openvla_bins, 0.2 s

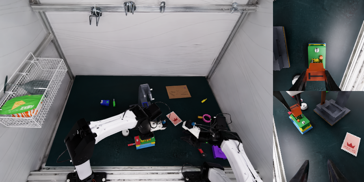R 260 243 784, -69 14 71, 46 -68 58, 35. L 62 239 793, 23 57 79, 19 77 -62, 37. Camera 877, 1 -64 -77

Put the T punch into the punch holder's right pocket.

128 128 128 128 128 128 98 128 129 129 128 128 128 93
